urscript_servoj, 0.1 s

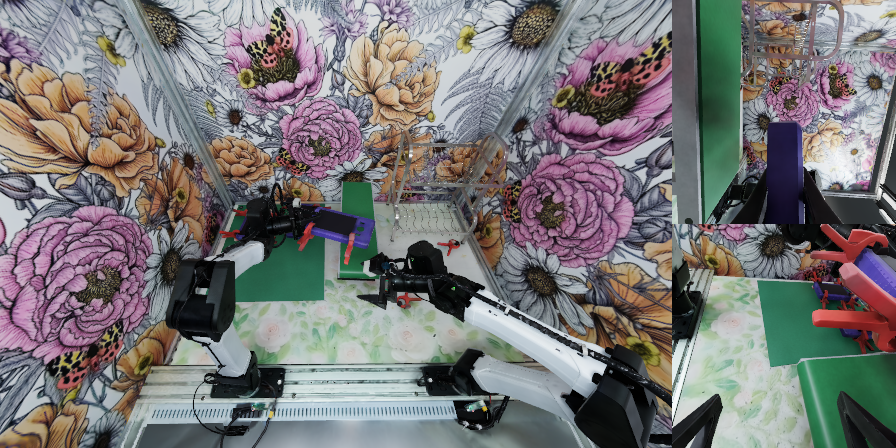R joints 37 66 43 -9 -34 -29, 219 -26 215, 24 87 -44, 97 -19 16, 92. L joints -5 102 61 39 70 -91, 415 111 260, 26 -96 -3, 6 -1 100, 22. Camera -65 58 796, 65 -1 -76, -1 -100 0
servoj([0.6408, 1.1509, 0.7512, -0.1545, -0.5865, -0.5116]) # right
rq_move(1) # right
servoj([-0.0840, 1.7882, 1.0600, 0.6784, 1.2242, -1.5843]) # left
rq_move(195) # left

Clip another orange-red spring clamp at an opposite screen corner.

servoj([0.5351, 1.0897, 0.7644, -0.4096, -0.6655, -0.4826]) # right
servoj([-0.0612, 1.5854, 0.8663, 0.7269, 1.1762, -1.5824]) # left
rq_move(255) # left
